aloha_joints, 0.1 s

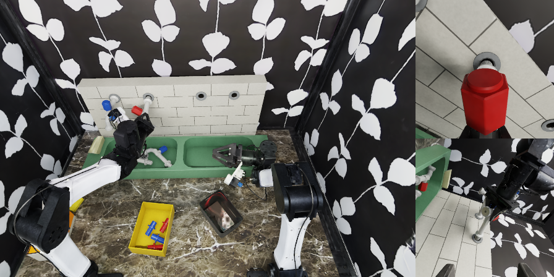R joints 6 111 51 74 -79 -98, 378 -111 222, 12 99 5, -36 -1 93, 56. L joints -23 97 64 27 -21 -48, 503 161 293, 100 -2 -9, 5 -68 73, 21. Camera -143 -71 889, 67 -1 -74, -1 -100 0
[-0.402, 1.686, 1.123, 0.472, -0.363, -0.837, 0.22, 0.096, 1.938, 0.884, 1.294, -1.386, -1.706, 0.59]

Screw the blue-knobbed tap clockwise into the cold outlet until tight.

[-0.400, 1.694, 1.134, 0.468, -0.358, -0.837, 0.00, 0.096, 1.938, 0.884, 1.294, -1.386, -1.706, 0.60]
